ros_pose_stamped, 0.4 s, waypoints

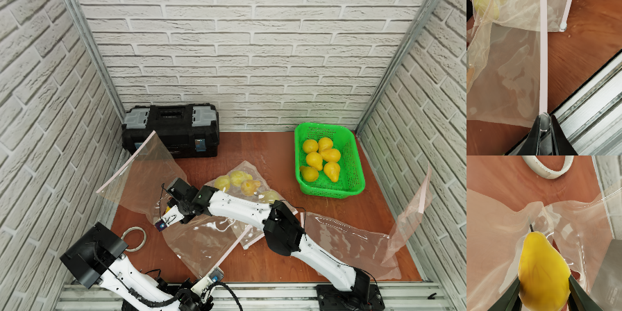R 287 282 42, 23 55 -80, 61 56 56, 47. L 36 156 53, 65 -23 -72, -61 -72 -32, 12. Camera -127 67 883, 63 -1 -78, -1 -100 0
right_pose: {position: {x: 0.2866, y: 0.2821, z: 0.0423}, orientation: {x: 0.346, y: 0.883, z: 0.317, w: 0.007}}
right_gripper: {position: 0.0473}
left_pose: {position: {x: 0.0365, y: 0.1561, z: 0.0527}, orientation: {x: -0.849, y: 0.373, z: -0.373, w: 0.027}}
left_gripper: {position: 0.0120}

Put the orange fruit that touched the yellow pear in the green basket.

right_pose: {position: {x: 0.2674, y: 0.2577, z: 0.1198}, orientation: {x: 0.353, y: 0.882, z: 0.311, w: 0.009}}
right_gripper: {position: 0.0416}
left_pose: {position: {x: 0.0361, y: 0.1563, z: 0.0525}, orientation: {x: -0.851, y: 0.371, z: -0.372, w: 0.024}}
left_gripper: {position: 0.0094}
